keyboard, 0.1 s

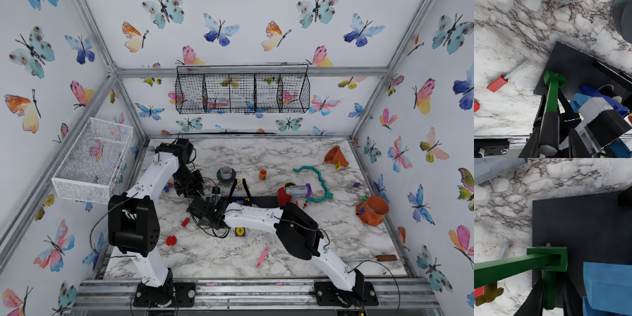R -111 857 388, -20 87 46, 97 22 0, 22. L -150 740 424, 29 96 -4, 87 -25 42, 29. Camera 881, 0 77 63, 100 0 0

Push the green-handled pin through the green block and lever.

R> x1
